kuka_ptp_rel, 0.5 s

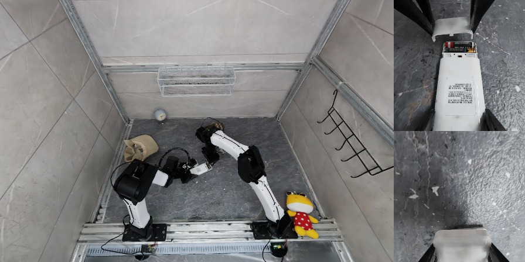R joints 37 141 125 -79 -1 102, 362 -25 45, -9 -3 -100, -90 -42 9, 53. L joints -22 106 31 30 34 29, 305 75 17, 33 -75 -58, -91 -40 0, 53. Camera -105 55 907, 63 0 -78, -1 -100 -1

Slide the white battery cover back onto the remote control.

R: PTP_REL {A1 0.31, A2 0.91, A3 1.64, A4 -1.11, A5 -0.30, A6 0.29}
R: GRIP(42.1)
L: GRIP(39.7)
